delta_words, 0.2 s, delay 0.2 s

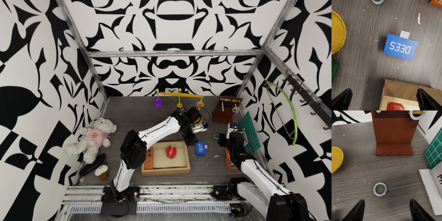R 376 785 425, 14 56 82, 99 0 -17, 61. L 150 753 398, 36 93 10, 24 1 -97, 88. Camera 903, 0 78 62, 100 0 0

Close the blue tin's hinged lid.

R right 38 up 31 away 47 tipaway 3 close 1 L right 55 down 23 near 2 tipnear 1 cw 8 tipleft 1 open 1
